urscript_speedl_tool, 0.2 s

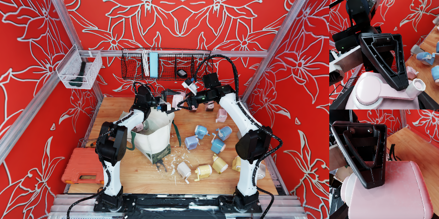R 92 586 558, -87 48 13, 33 36 87, 77. L 73 573 554, 100 -2 -1, 2 87 -49, 83. Camera 880, 0 76 65, 100 0 0

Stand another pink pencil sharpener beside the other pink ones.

speedl(in_tool([0.000, 0.000, 0.000, 0.00, 0.00, 0.00]), a=5) # right
rq_move(154) # right
speedl(in_tool([0.002, 0.001, 0.003, 0.00, 0.00, 0.00]), a=5) # left
rq_move(137) # left
